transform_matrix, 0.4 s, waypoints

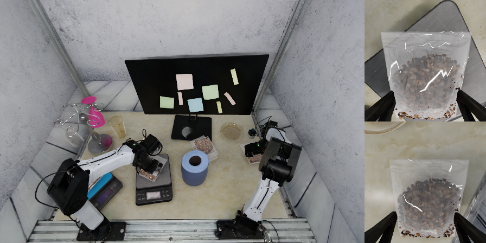R 372 -469 31, 16 4 -99, 21 -98 -1, 86. L 266 114 74, 17 -7 -98, -43 -90 -1, 87. Camera -132 -55 882, 66 0 -75, -1 -100 -1
right matrix: 0.966 0.205 0.159 0.372 0.201 -0.979 0.040 -0.469 0.164 -0.006 -0.986 0.031; gripper: 0.086
left matrix: 0.887 -0.431 0.168 0.266 -0.425 -0.902 -0.074 0.114 0.183 -0.006 -0.983 0.074; gripper: 0.087

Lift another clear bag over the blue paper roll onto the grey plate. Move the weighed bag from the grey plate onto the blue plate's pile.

right matrix: 0.967 0.204 0.155 0.375 0.200 -0.979 0.042 -0.472 0.160 -0.009 -0.987 0.018; gripper: 0.083
left matrix: 0.882 -0.438 0.172 0.270 -0.431 -0.899 -0.075 0.110 0.187 -0.008 -0.982 0.069; gripper: 0.083
